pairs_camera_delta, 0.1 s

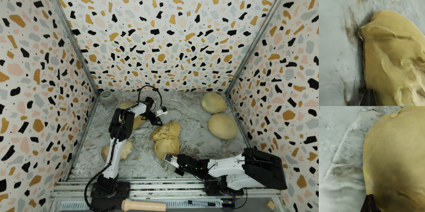R 78 340 833, -56 13 82, 40 -82 40, 0. L 15 134 1003, 66 57 48, 31 38 -87, 0. Camera 878, 2 -64 -77

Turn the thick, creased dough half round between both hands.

R: position x=+8 y=-47 z=-4 rotation rx=+1.6 ry=-3.0 rz=+5.0 | L: position x=-10 y=+35 z=-30 rotation rx=-7.1 ry=-3.0 rz=-1.2 grip=+1
